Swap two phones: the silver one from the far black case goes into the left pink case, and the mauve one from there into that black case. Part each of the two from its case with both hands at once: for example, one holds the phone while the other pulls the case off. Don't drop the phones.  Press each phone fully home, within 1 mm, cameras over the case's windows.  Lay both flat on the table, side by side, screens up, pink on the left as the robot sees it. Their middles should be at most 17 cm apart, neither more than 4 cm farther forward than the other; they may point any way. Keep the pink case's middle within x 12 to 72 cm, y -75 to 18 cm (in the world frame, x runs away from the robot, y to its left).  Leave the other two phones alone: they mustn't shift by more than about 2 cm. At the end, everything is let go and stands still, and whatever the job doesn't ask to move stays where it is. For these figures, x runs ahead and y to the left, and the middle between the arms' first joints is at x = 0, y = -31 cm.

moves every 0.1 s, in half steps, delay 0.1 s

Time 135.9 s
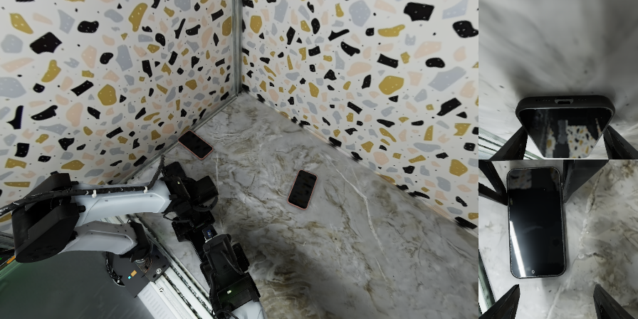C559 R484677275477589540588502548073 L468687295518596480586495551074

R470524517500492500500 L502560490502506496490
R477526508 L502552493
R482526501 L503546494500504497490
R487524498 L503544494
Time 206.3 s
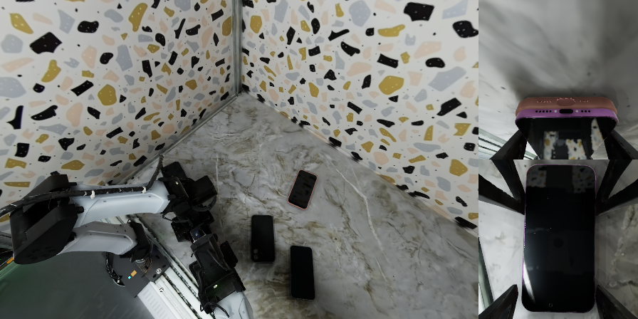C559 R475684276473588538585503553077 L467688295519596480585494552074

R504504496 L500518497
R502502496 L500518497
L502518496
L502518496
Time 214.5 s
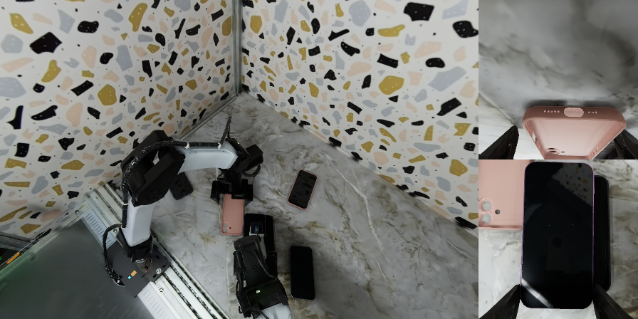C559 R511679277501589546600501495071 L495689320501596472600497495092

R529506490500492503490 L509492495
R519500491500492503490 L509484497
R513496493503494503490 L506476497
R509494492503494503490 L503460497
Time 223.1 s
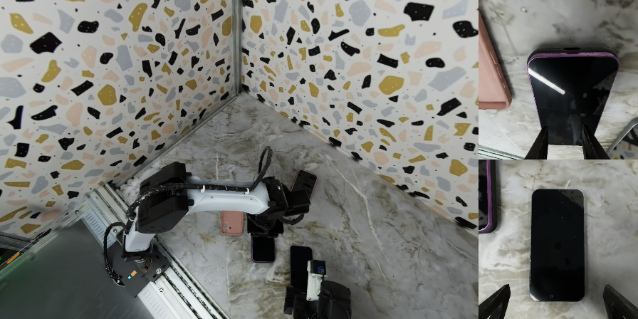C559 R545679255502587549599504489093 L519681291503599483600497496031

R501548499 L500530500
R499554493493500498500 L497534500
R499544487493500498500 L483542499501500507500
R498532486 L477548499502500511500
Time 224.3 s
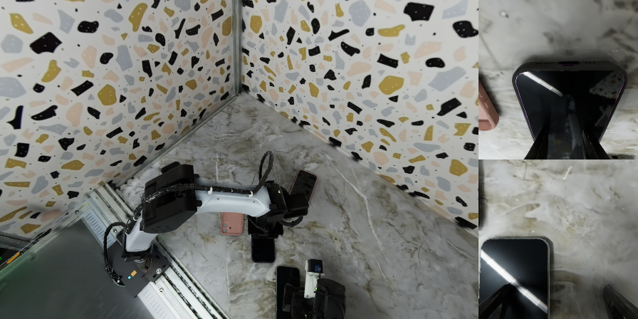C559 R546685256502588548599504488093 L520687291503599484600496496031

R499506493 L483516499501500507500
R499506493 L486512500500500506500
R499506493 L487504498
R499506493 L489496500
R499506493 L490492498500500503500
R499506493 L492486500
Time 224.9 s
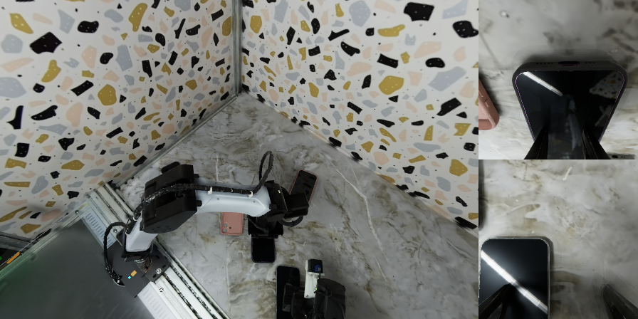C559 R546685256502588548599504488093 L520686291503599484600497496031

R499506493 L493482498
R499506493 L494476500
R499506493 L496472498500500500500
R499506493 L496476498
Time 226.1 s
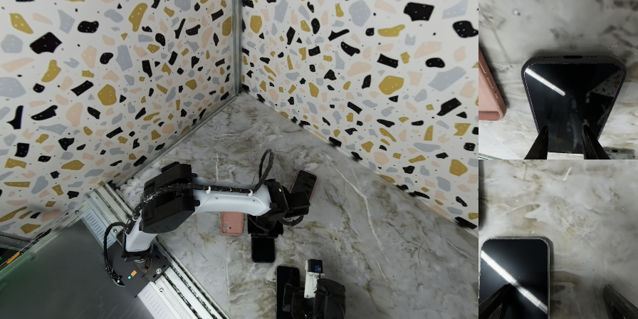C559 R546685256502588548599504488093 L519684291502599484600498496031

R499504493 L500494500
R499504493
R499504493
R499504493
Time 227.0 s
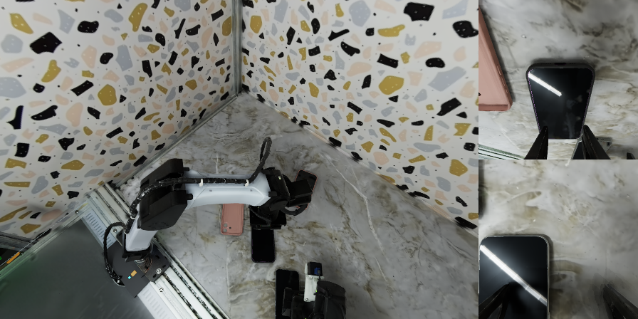C559 R545686252501590544599505488093 L522676297506599485600494498031

R490452504510500496500 L485498572498506507500
R484454507517502498500 L475512573498508510500
R480458511520502498500 L462526574497508511500
R481460515523504498500 L459530568497508511500
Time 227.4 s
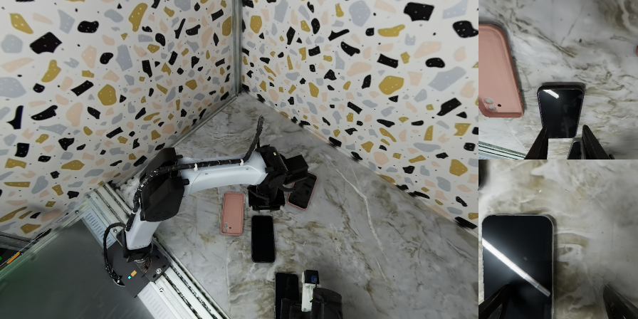C559 R542685245501593537599503490093 L520671309507599485600492499031

R480460519526506498500 L452528569497508508500
R480460516527506500500 L447526566498510507500
R481462518525506501500 L447528558498510507500
R480464516523506501500 L439526557498510507500
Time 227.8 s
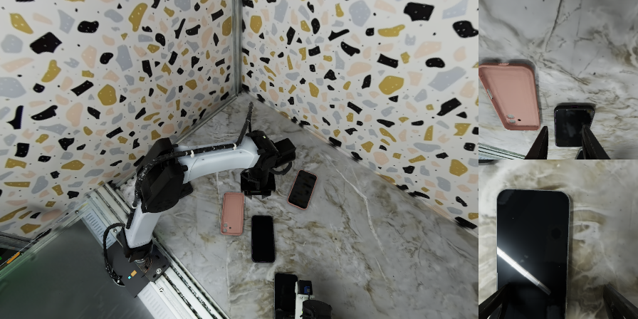C559 R538685239501593538600502492093 L514672321506599485600494499031

R478464518523508501500 L439520554498510504500
R477466516523506501500 L440514553500508503500
R485466522521508502500 L458508537501508501500
R495466532521508502500 L468506530500508500500
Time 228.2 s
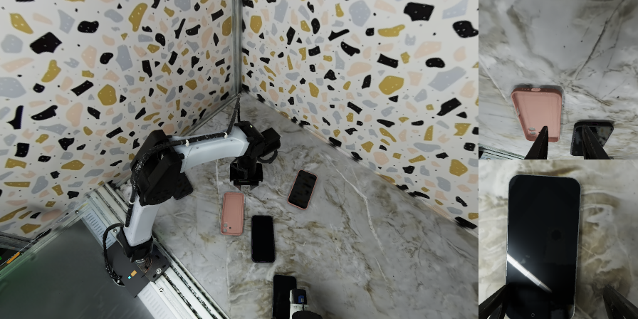C559 R534685235501592539600501493093 L505674329503599483600496499031

R499468540521508502500 L471508524500510500500
R500466541521506502500 L468510524499508501500
R500466541521506502500 L468510524
R500466541521506502500 L472508520
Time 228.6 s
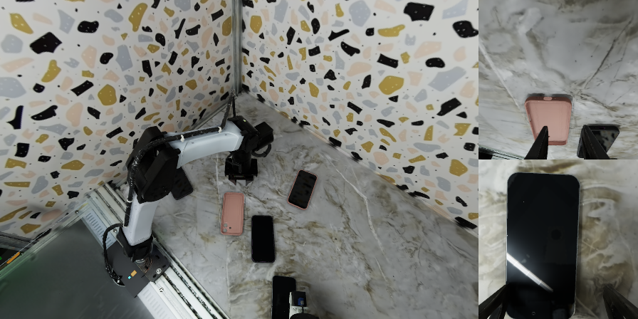C559 R534685234502592538600502491093 L502674333504599484600496497031

R499468540521504502500 L475508515
R497470538521502502500 L476508512
R497474535517502501500 L474508513
R498480527511500500500 L474508513
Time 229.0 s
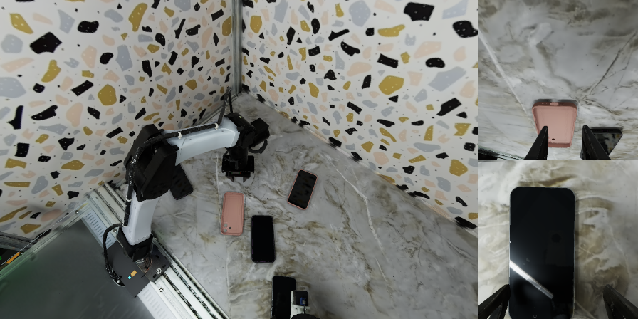C559 R534683237502590543599502489093 L500674336504599484600495496031

R498486518507500502500 L477508511
R498490513 L483508505
R498494507 L486508502
L486508500
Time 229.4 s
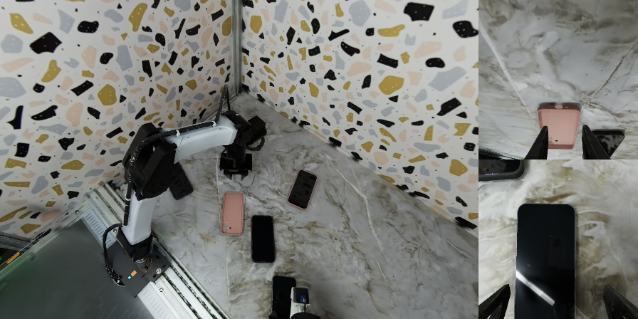C559 R534681239502588547599503489093 L498674338504599484600495496031

L486508500
L487508498
L490506501
L494504503
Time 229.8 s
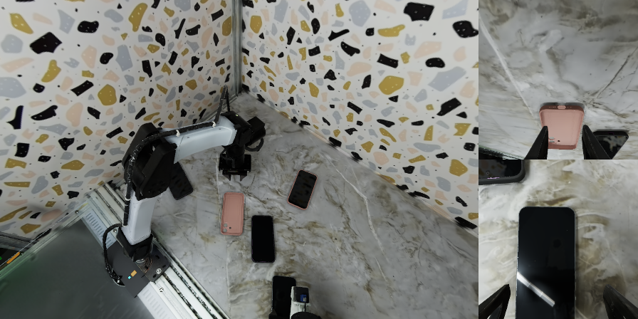C559 R534681240502588547599503489093 L497675337503599483600496495031

hold
hold
hold
hold
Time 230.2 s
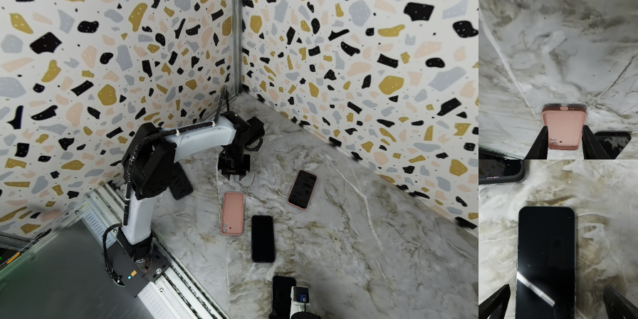C559 R534681240502588547599503489093 L496675338503599483600496494031

R492502486
R485504473
R479506462
R482514454496504498500
R492524450490506498500
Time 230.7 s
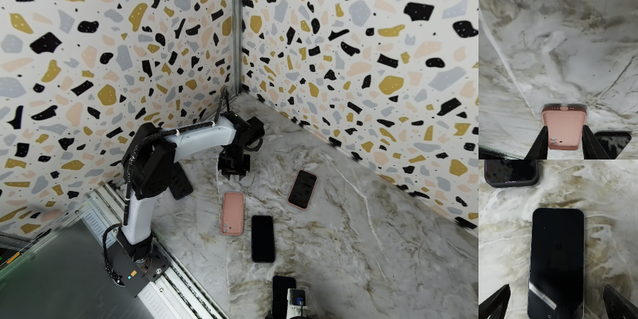C559 R530678239500586550600505492093 L496675338503599483600496494031

R503534459489508497500
R510536469490508495500
R509536475490506495500
R509536481493504496500
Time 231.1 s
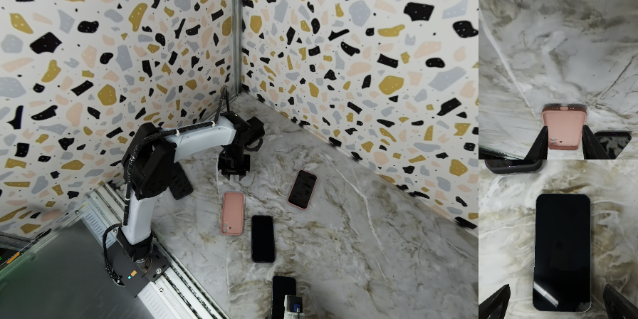C559 R528680235500588548599505490093 L496675338503599483600496494031

R509534486
R508536488
R507530490
R506522492
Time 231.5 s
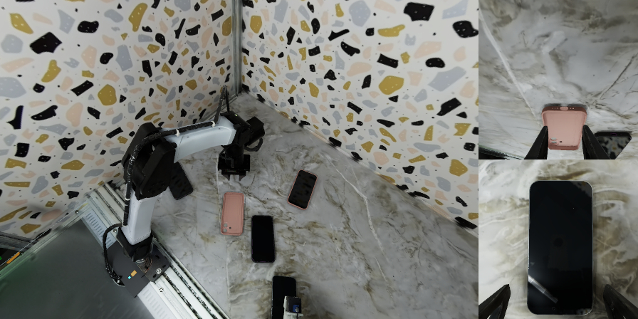C559 R529684234501589546599504489093 L496675338503599483600496494031

R506516492
R507514490
R508516488
R508516488
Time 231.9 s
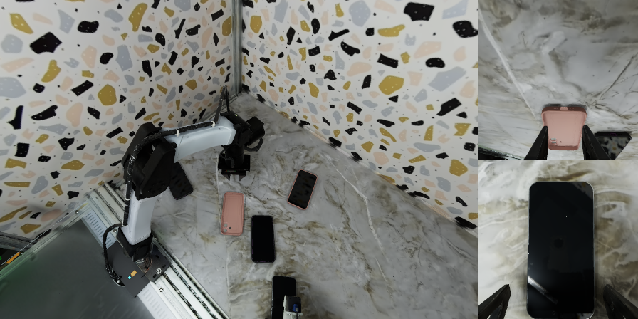C559 R529684234501588547599505489093 L497675338503599483600496494031

R506514489
R503506494
hold
hold
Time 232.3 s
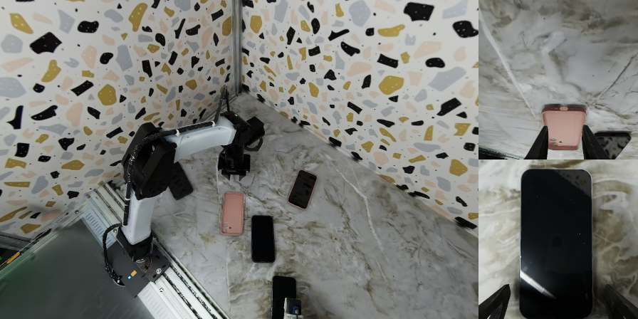C559 R530686233503589545599503488093 L497675338503599483600496494031

hold
hold
hold
R500500500500500500470
R500500500500500500470
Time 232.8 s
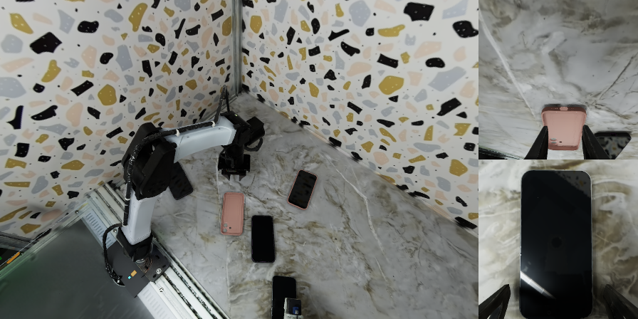C559 R530686233503589546599503488086 L497675338503599483600496494031

R500500500500500500484
R500500500500500500492
R500500500500500500492
R500500500500500500492
R500482500
R500464500
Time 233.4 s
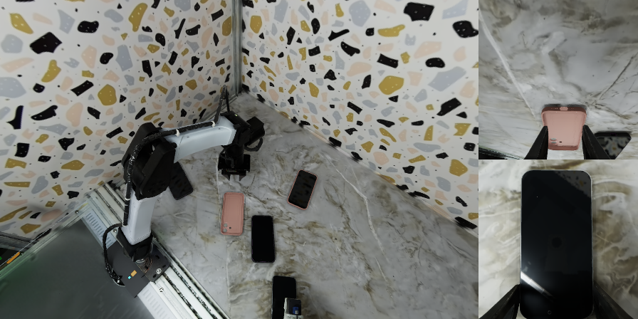C559 R530686233503589546599503488071 L497675338503599483600496494031

R495426513
R489388532
R476398566504498502490
R472434578
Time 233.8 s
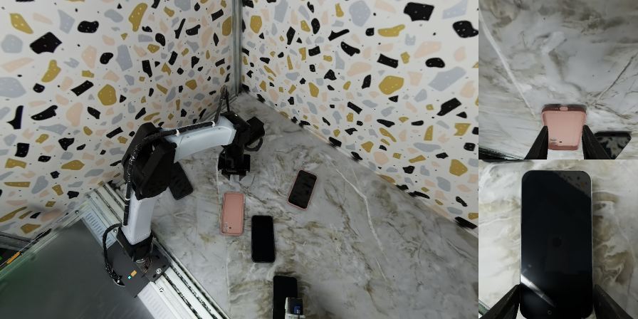C559 R529677235503589546599503488071 L497675338503599483600496494031

R470476580
R480492557499500499490
R475478576508500500490
R470464599518500502490
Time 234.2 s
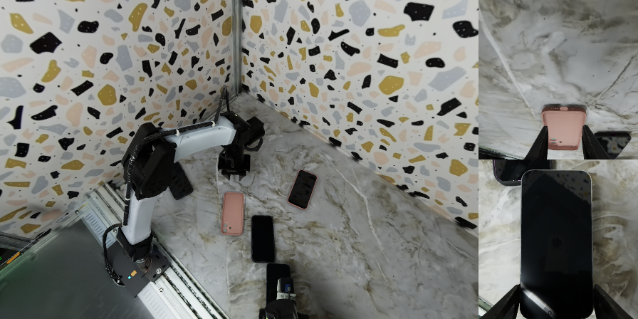C559 R525676242503592539599501490071 L497675338503599483600496494031

R463466619515498502490
R473470597515500502490
R471470592515500502490
R470472594515500502490
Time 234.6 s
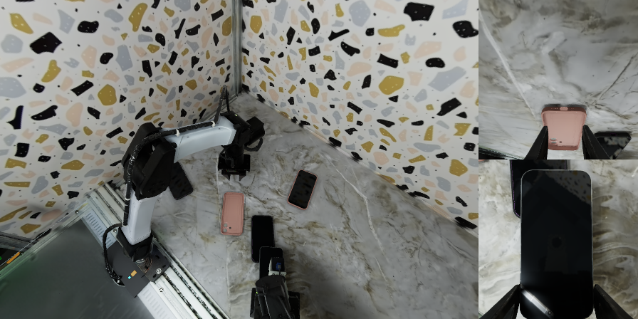C559 R521675253503592540600501491071 L497675338503599483600496494031

R462474609513498502490
R471474592513500502490
R473474591513500502490
R471474592513500502490
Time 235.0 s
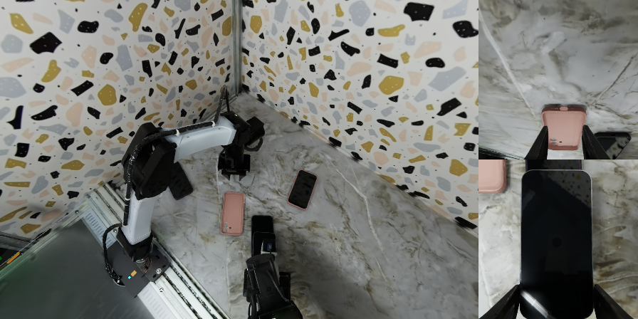C559 R516675265502591540600501492071 L497675338503599483600496494031

R464478605511498500490
R472478584510498502490
R472480581508498500490
R473482583508498500490
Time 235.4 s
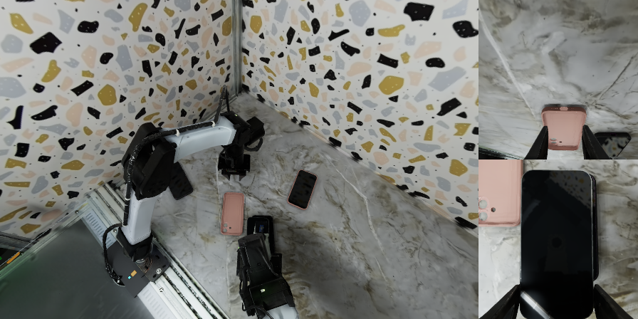C559 R512675276502591542600501493071 L497675338503599483600496494031

R468486592506498500490
R473486577506498500490
R480492560
R483498549
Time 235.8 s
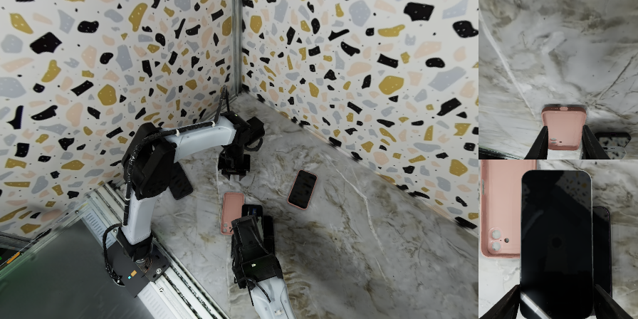C559 R508676287501590543600502494071 L497675338503599483600496494031

R486502546
R487500545
R487494542506500500490
R489490541508500500490
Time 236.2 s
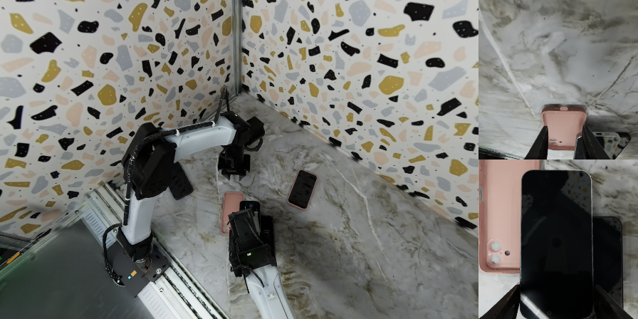C559 R506679291501591541600501494071 L497675338503599483600496494031

R487488539508500500490
R489490538508500500490
R489488541508500500490
R490486539508500500490
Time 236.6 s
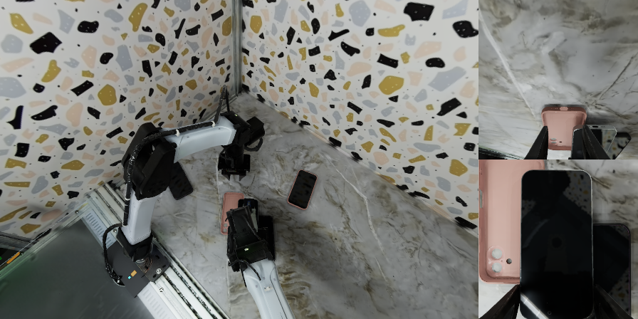C559 R505681294501591541600501494071 L497675338503599483600496494031

R493484534508500500490
R495482530508500500490
R496482525507500502490
R496480525507500502490
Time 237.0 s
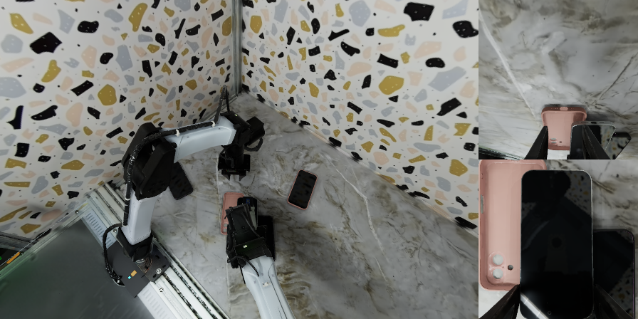C559 R504682295501591541600501495071 L497675338503599483600496494031

R496480525508500500490
R495482524507500502490
R496484520506500500490
R498490513
R500496506
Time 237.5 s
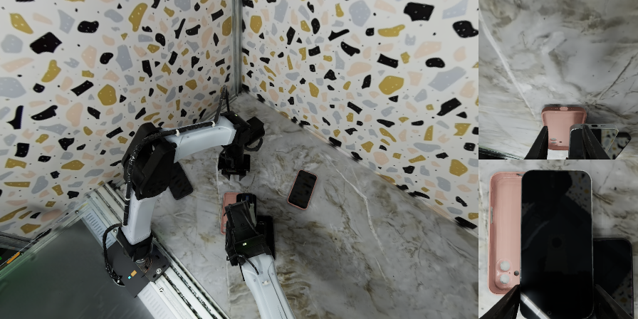C559 R503679298501590544600502495071 L497675338503599483600496494031

hold
hold
hold
hold
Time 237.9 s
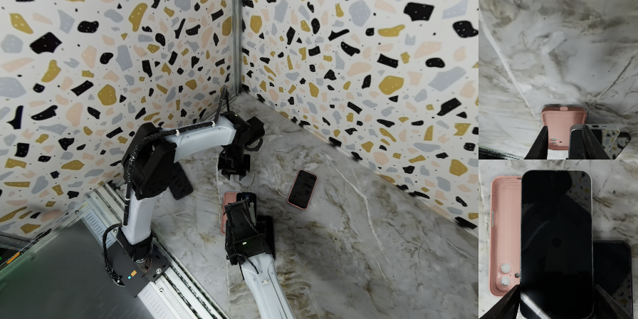C559 R504679298501590544600502494071 L497675338503599483600496494031

hold
R487502501
R473502503503500500490
R462502506
R453502505
R459502508503504503490
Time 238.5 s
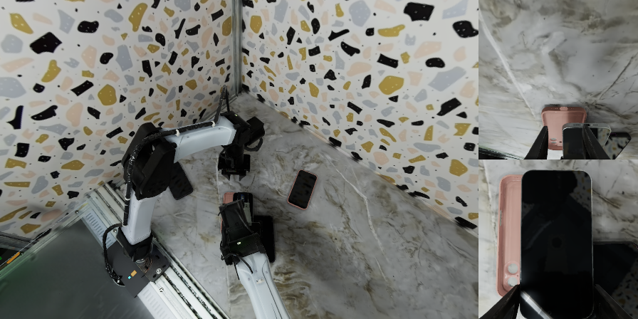C559 R500680299501590544600501496071 L497675338503599483600496494031

R469500507503506503490
R479502504501508501490
R484502501500506500490
R491502503
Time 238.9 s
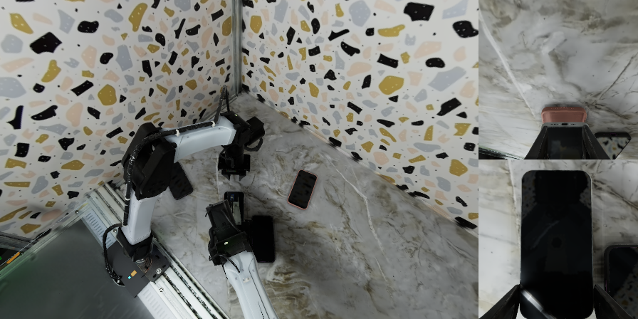C559 R493680299500589546600502496071 L497675338503599483600496494031

R496500501
R500502500
R501504499
R501508499
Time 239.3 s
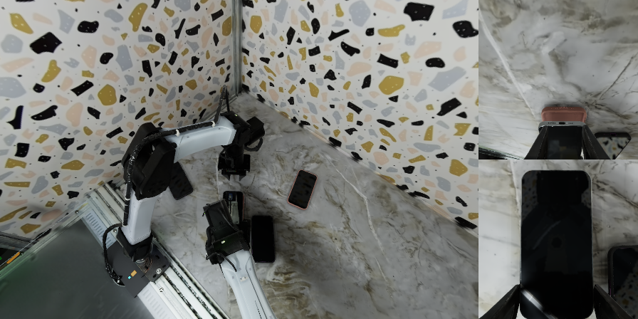C559 R492680300501589546600501495071 L497675338503599483600496494031

R501510499
R501514499
R501514499
R501514499
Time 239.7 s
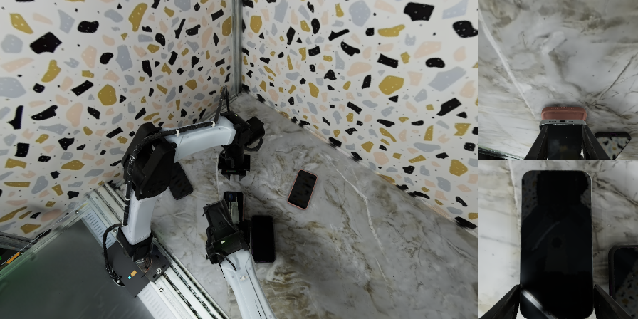C559 R492681300501589545600501495071 L497675338503599483600496494031

R503516500
R503518500
R501522499
R502522496
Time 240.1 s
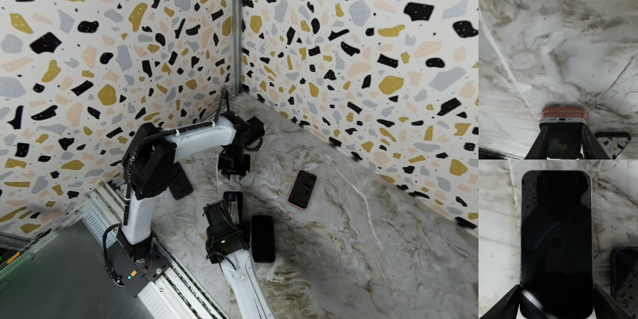C559 R492681300501589545600501495071 L497675338503599483600496494031

R503524494
R504522493
R504520493
R504520493
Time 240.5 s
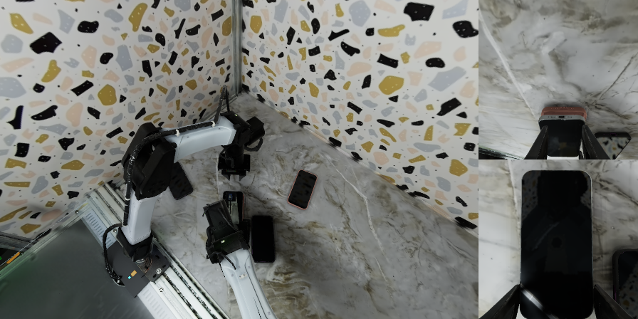C559 R492682301501589546600502495071 L497675338503599483600496494031

R506518492
R506518492
R505518490
R504512493
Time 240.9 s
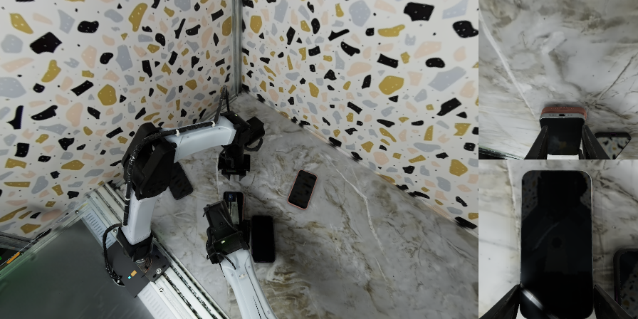C559 R492683300501589546600501495071 L497675338503599483600496494031

R503506497
R501504499
R500504497
R500502497
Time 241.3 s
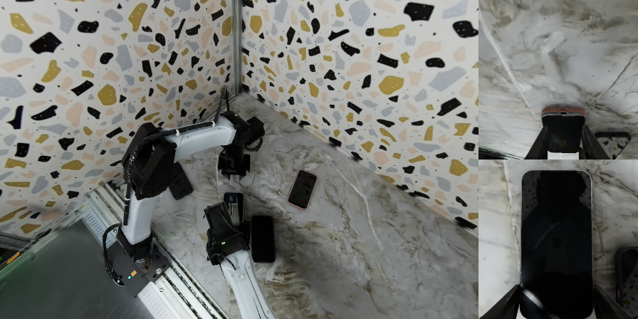C559 R492684300501589546600502494071 L497675338503599483600496494031

R500502497
R500502497
R500502497
R500502497
R500502497
R500502497
R500502497
R500502497500500500523
R500502497500500500523
R500502497499500501516
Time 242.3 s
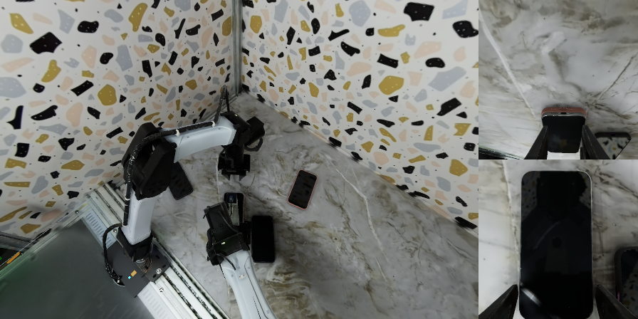C559 R492684300502589546600501494085 L497675338503599483600496494031

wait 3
R497488497
R499480499
R505454485
R512428472
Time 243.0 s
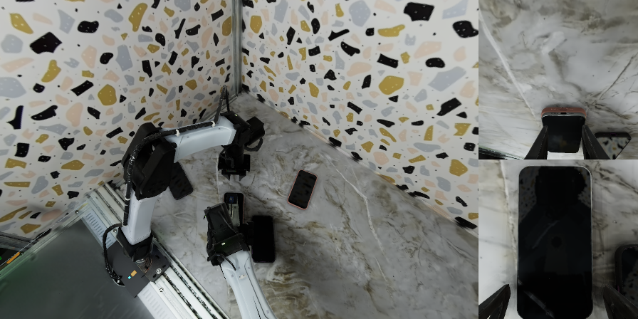C559 R492685299502589545600501493093 L497675338503599483600496494031

R515412467
R524414450 L499502482
R533432436 L497502462
R542452422497498500500 L496502449
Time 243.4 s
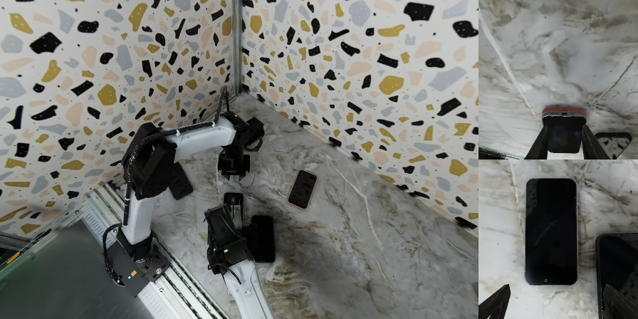C559 R494674294501588547600502494093 L496676337502598482600497494031

R545456422 L505492446
R546452427 L512490448506498492500
R545450431500496500500 L510492449504498493500
R531462454 L506498439503496494500
